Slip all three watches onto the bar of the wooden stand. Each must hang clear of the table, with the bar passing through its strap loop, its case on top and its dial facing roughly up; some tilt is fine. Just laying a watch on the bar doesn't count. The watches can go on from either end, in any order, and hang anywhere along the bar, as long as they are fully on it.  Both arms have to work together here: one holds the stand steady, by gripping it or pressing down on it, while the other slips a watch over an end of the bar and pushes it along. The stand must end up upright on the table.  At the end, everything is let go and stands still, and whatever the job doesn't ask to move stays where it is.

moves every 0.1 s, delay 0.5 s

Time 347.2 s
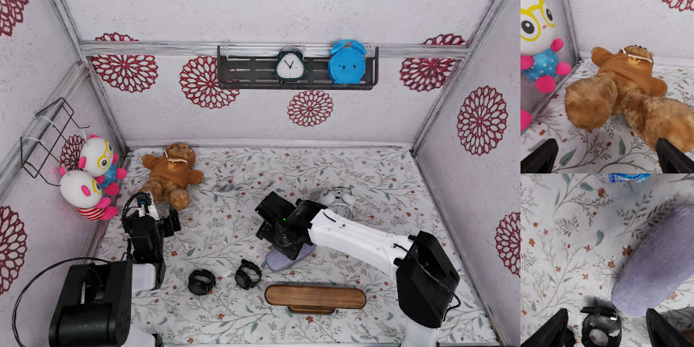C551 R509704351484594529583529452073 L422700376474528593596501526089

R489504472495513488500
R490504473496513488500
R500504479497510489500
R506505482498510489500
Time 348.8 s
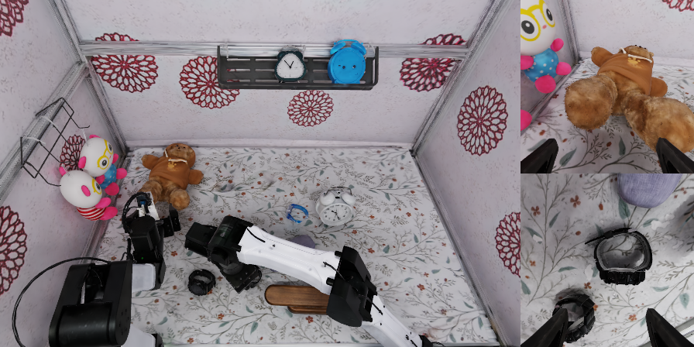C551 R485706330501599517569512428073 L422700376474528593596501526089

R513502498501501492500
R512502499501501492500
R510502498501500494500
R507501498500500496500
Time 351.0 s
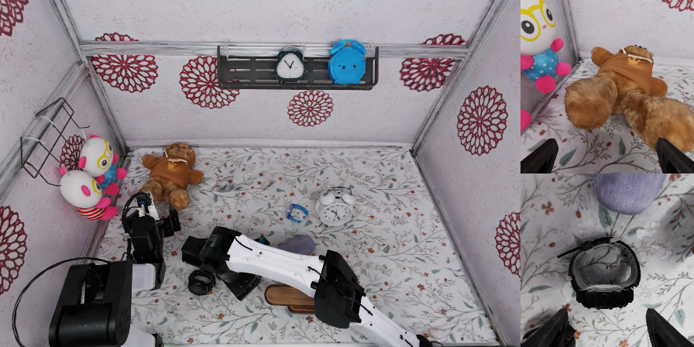C551 R489715329515597517569502427073 L422700376474528593596501526089

R500511504501497498500
R500508503
R499504504
R500502503
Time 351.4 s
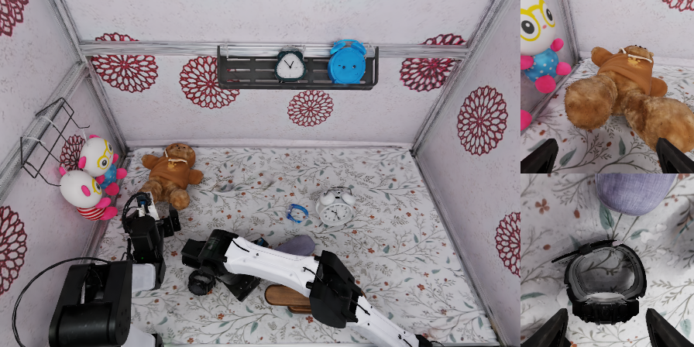C551 R490719329518597517570500429073 L422700376474528593596501526089

R500502503
R500502502
R499501502
hold
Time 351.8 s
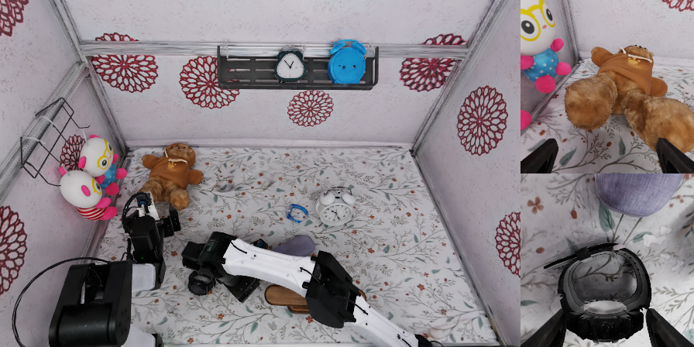C551 R490721330520596518571499429073 L422700376474528593596501526089

hold
hold
hold
hold
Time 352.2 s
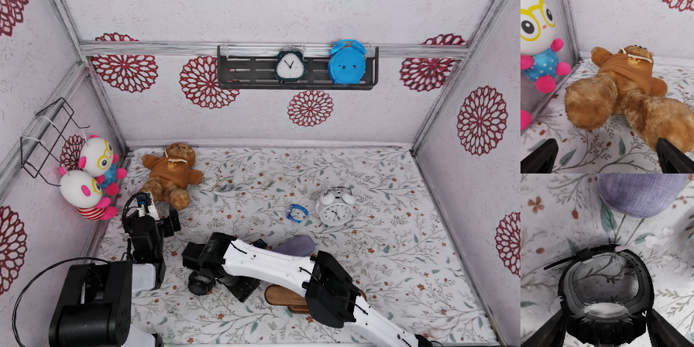C551 R490722330520596518571499430073 L422700376474528593596501526089

R501499500500501500495
R501499500500501500495
R501499500500501500491
R500499500500500500491
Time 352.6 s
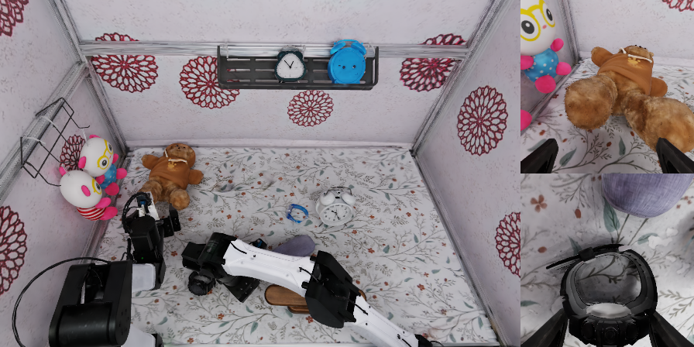C551 R490722330519596519572499431073 L422700376474528593596501526089

R500499499500500500491
R500499500500500500491
R500499500500501500491
R501499500500501500491
R500499500500500500491
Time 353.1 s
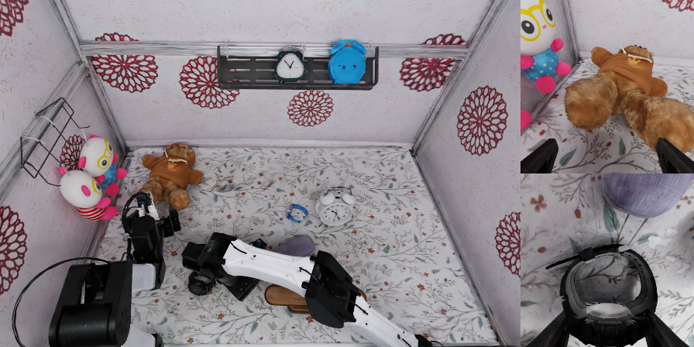C551 R490722330519596519572499431064 L422700376474528593596501526089

R500499499499500500495
R500499500499500500495
R500499499500500500495
R500499499500500500506
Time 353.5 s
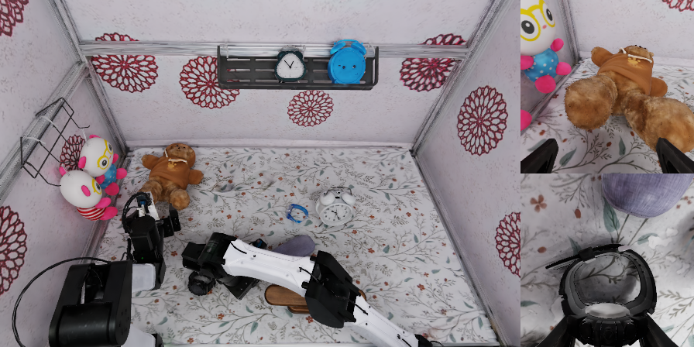C551 R490722330519596519572499431054 L422700376474528593596501526089

hold
hold
R502484502499499501500
R503470504498498503500
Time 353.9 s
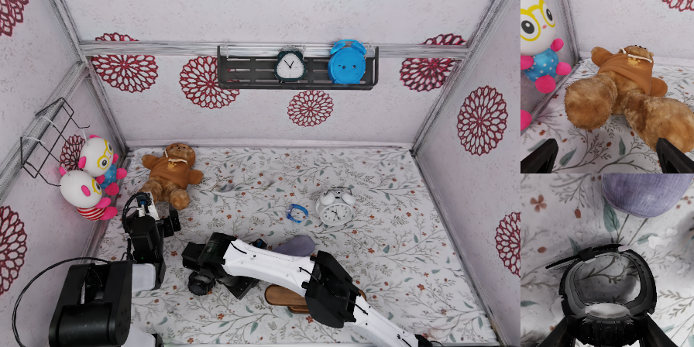C551 R490722330519596519572499431053 L422700376474528593596501526089

R502465504498497503500
R513462506495496504500
R525461507491494504500
R530463505490493504500
R534465504488493505500 L513501495498506502500
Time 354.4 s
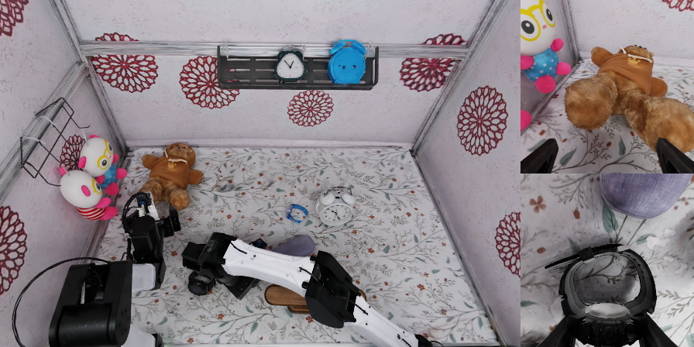C551 R490721330520596519572499431054 L422700376474528593596501526089

R535471500486493506500 L526502490496511504500
R533479497486493505500 L531503486494514505500
R535482496485495506500 L537504483493517505500
R536484495485495507500 L538508481492519505500
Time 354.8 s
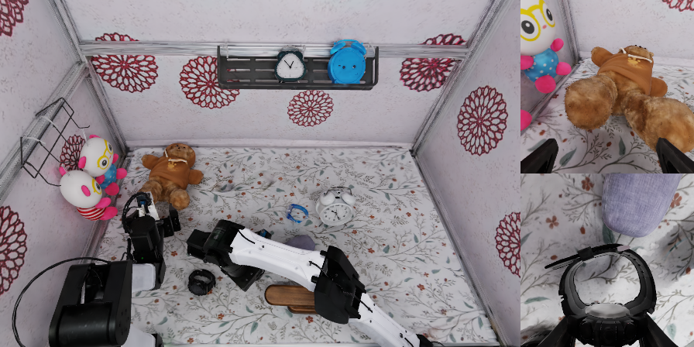C551 R494713333518597515574496433054 L422700376474528593596501526089

R533485494485496508500 L536511481492518505500
R533484495486497510500 L538513479491520506500
R534485494486498511500 L538513478492521506500
R532487492487498511500 L536511479493520505500
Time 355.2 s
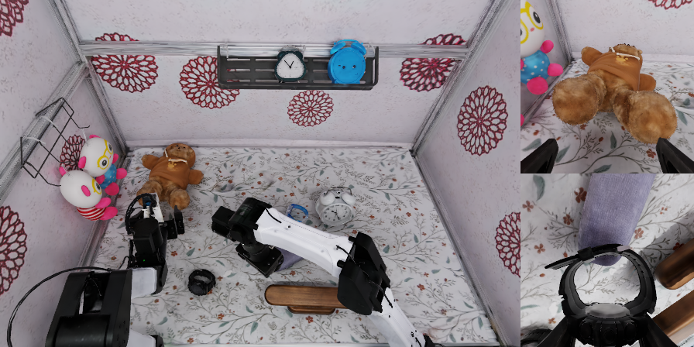C551 R508706336516599502576489436054 L429699374482529594598505517089

R533487493489499512500 L537512478493520506500
R533487492489500514500 L538512477493521506500
R530488492491500513500 L536511477494520506500
R530488494492501515500 L535511475494520506500
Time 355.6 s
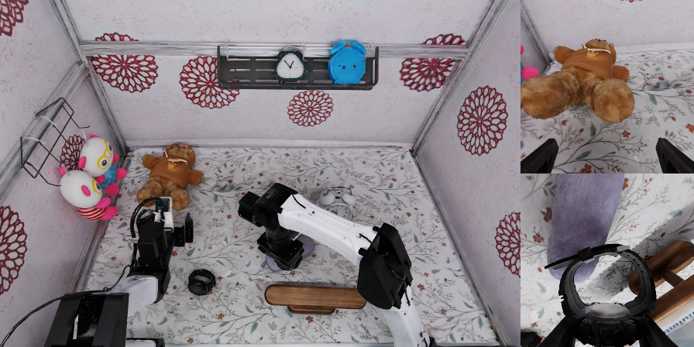C551 R519703337513599489576483437054 L438699370495532594600509502089

R531489493493502516500 L536511474495521506500
R529491492494502516500 L533511475495520505500
R530490493496504518500 L533511474495521505500
R529490493498505519500 L533510473496521506500
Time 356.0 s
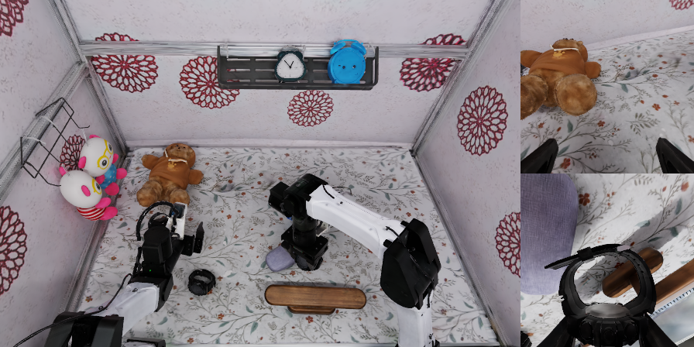C551 R533701336507597476575479437054 L449700366511536593598513483089

R526491492498505519500 L532510473496521505500
R527492492500507520500 L533509471496522505500
R527493490501508521500 L534510469496523505500
R521494490502507519500 L530509471497520505500
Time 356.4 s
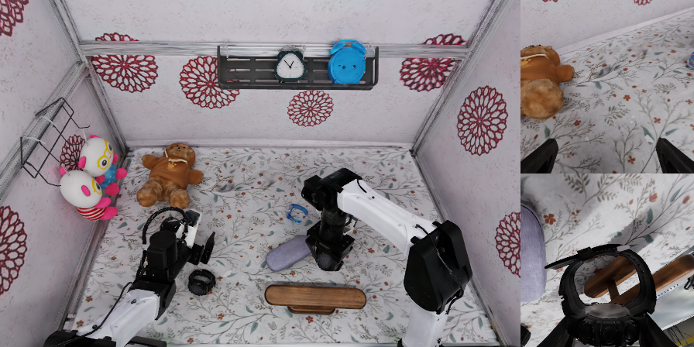C551 R548698335495595468572481433054 L460700360527539588592517464089

R519494489504509520500 L532507468497522504500
R517495487505511521500 L532506466497523504500
R511496489505509518500 L526506470497520503500
R510496490506510518500 L527505468497521503500
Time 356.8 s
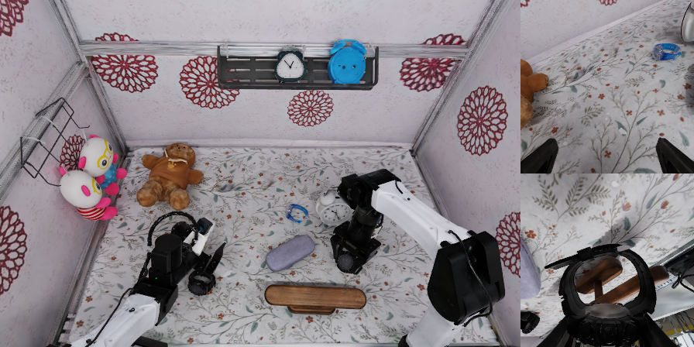C551 R559697333480592466567487427054 L468700354540542582583520449089

R507498490507511519500 L529503466497523503500
R503499490505510517500 L526502470497520502500
R503499491506512517500 L526498468498522502500
R500500491507513518500 L528495466499523501500
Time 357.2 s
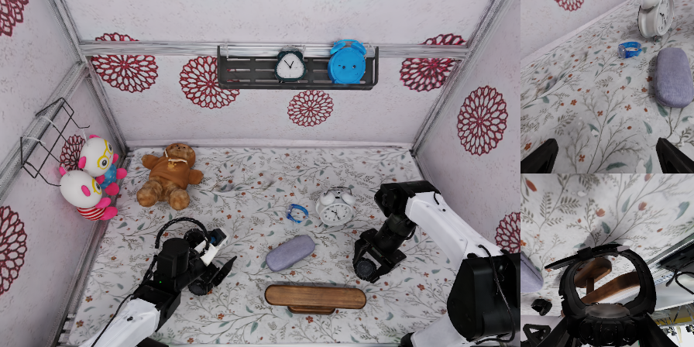C551 R570697329463588469557495418054 L478701347554544572571522433089

R498500492506511516500 L524493471499520501500
R497500492506513516500 L525494468499522501500
R495500494507513516500 L524495467499523502500
R494500494506512515500 L521496470499520501500
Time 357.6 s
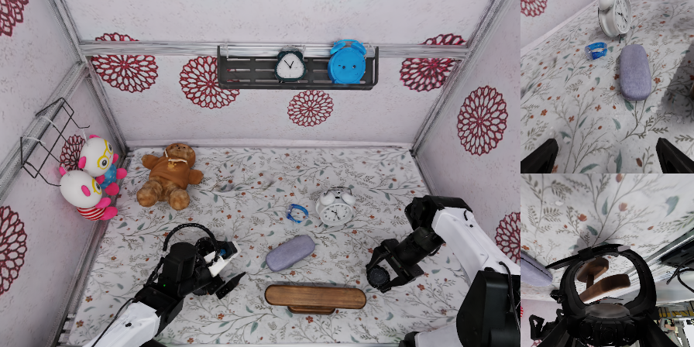C551 R576697324448582477544503410054 L486703338566548558555521419089

R494500496506512514500 L520497471500520502500
R492500498506512514500 L518499474501518503500
R492500497505512514500 L519500474501518503500
R493499500506510511500 L515499480501515502500
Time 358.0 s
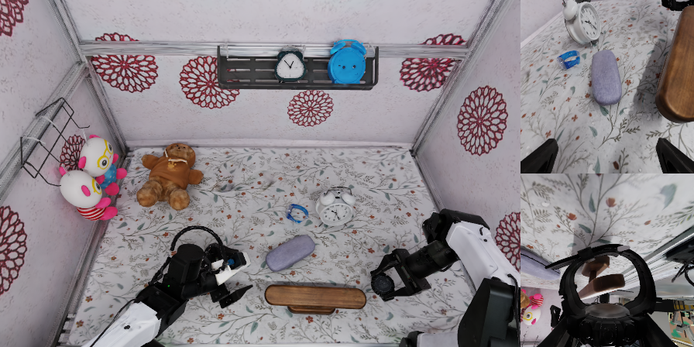C551 R578699320437576485531507405054 L493702331574549545540522411089

R492498502506509510500 L512500484502513502500
R492498502506508510500 L511500487503511502500
R492498502505508509500 L511500488503511502500
R493497503505508509500 L510500489503510502500
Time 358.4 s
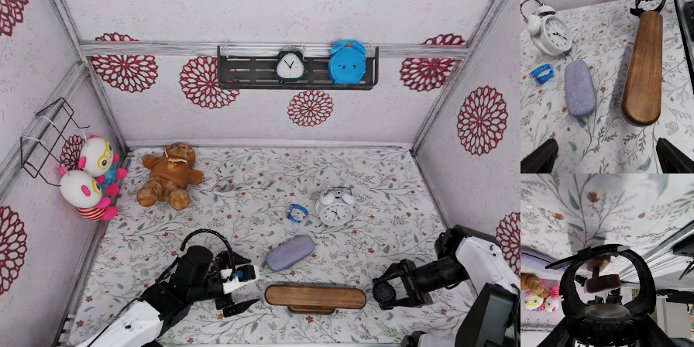C551 R578700316428569493517508402054 L499701323580551532523523405089

R493497503505507508500 L510499491503509502500
R493497503505508508500 L510499491504509502500
R493498502505507508500 L509499492504508502500
R494497503506506507500 L506499495503506501500
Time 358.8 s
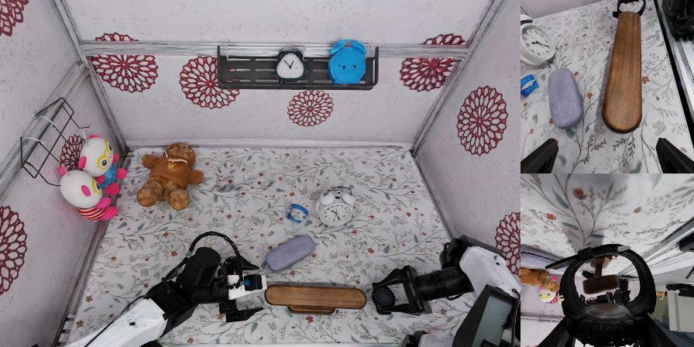C551 R578701314423564499508508401054 L503702319581553524512525404089

R495496505506504506500 L504498497502504501500
R495496506506503505500 L503497499501503500500
R495496506505503504500 L503496499
R495496505505503504500 L502497499
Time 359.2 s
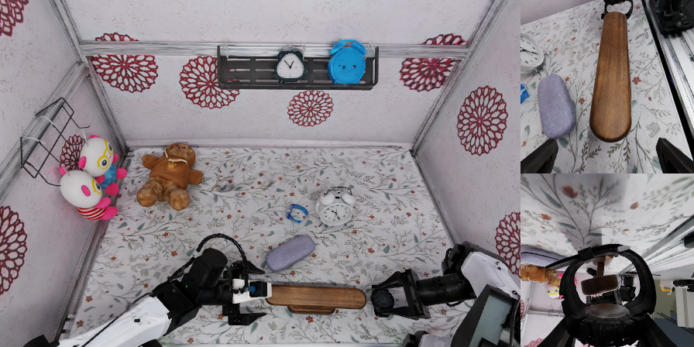C551 R577702313421561503502508400054 L506703317582555519504528404089

R495496505505503504500 L502497498
R496496504504502504500 L502498498
R498497504503502502500 L501499497
R499498503 L501500497
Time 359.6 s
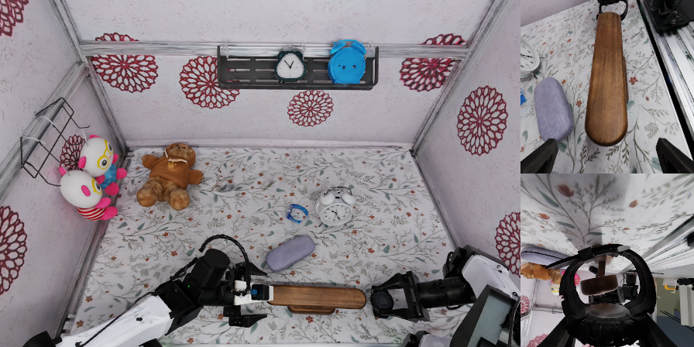C551 R577702313420559505500509400054 L507704316581555517501529404089

L500500497
L501500498
hold
hold
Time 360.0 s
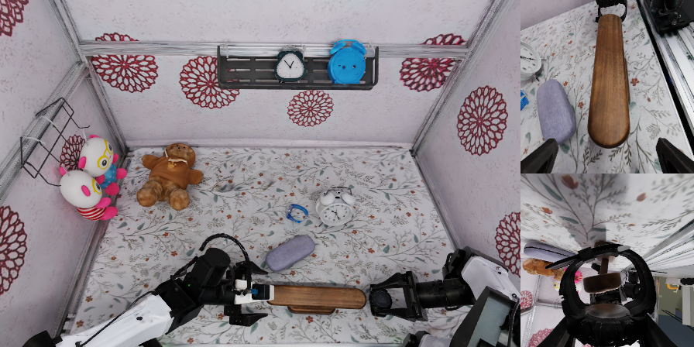C551 R576702314418557508498511401054 L507703316582555518500531405089

hold
hold
hold
L508505502501499500485
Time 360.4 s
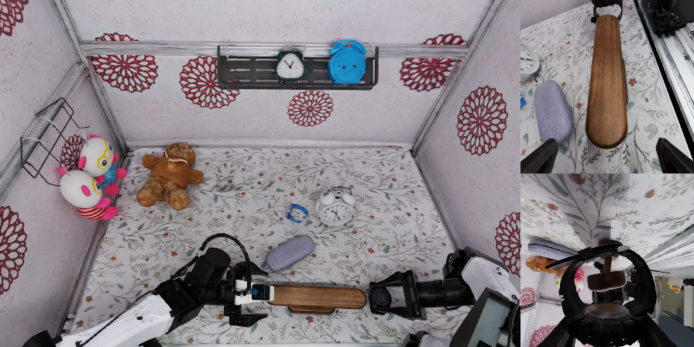C551 R576701315418556510497513401054 L507703316582555516499530405089

L515510504501499500485
L519512507501499500491
L513506511502496499500
L512501513503495498500
L512498513504495497500
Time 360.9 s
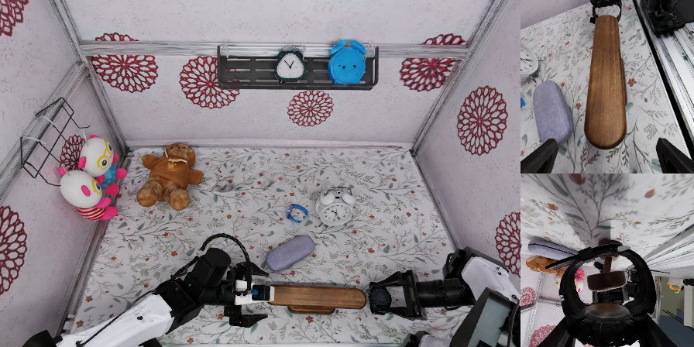C551 R576701315418556510497513401054 L507703315582555516498530404086

L512501512503496498500
L510502511503496498500
L510500511503496498500
L510499510503496498500
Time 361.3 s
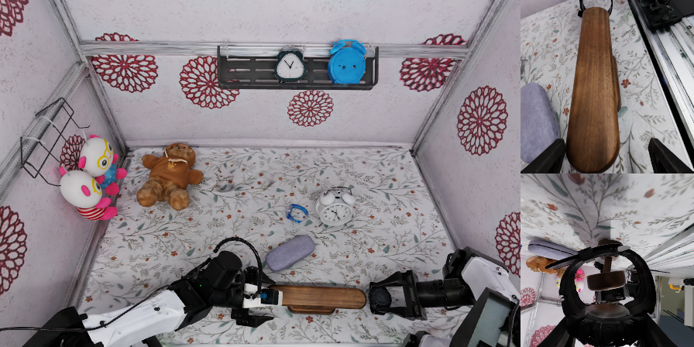C551 R576701315418556510496513401054 L512708314581557512495527404075

L509499511502495498500
L507499510502495498500
L505499509502495499500
L503498508502496499500
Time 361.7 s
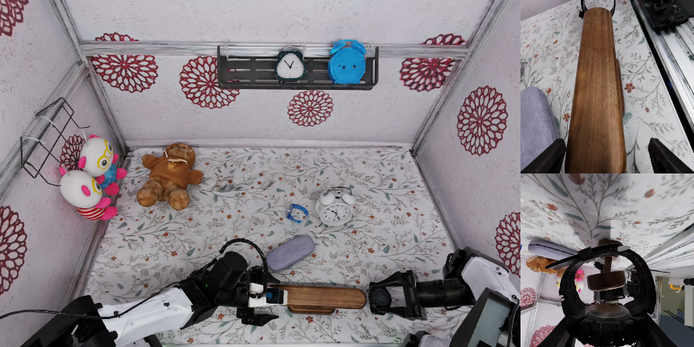C551 R576701315418556510496513401054 L515710316581557512495528404075

L502497508502496499500
L500498508502496499500
L500499508502496499500
L500499508502496499500
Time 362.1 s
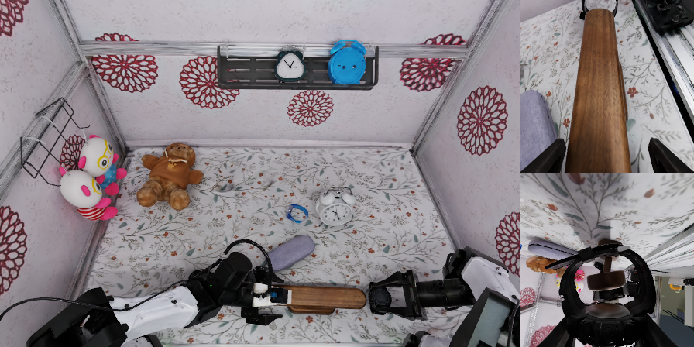C551 R576701315418556510496513401054 L517711316582556513495528404075

L499500506501497500500
L499501504
L499501502
hold
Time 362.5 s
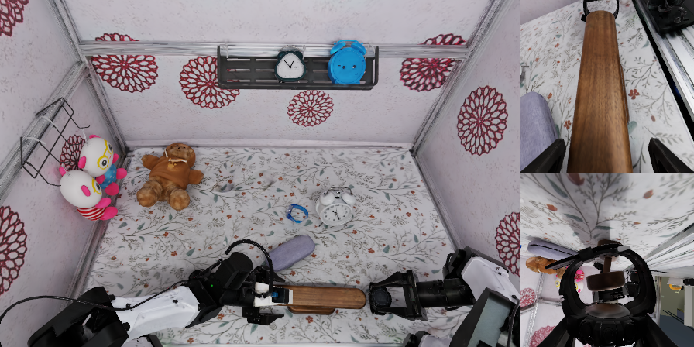C551 R576701314418556510497513401054 L518710317582556513496529404075

hold
L500500499500500500495
L500500499500500500495
L499500499500500500491
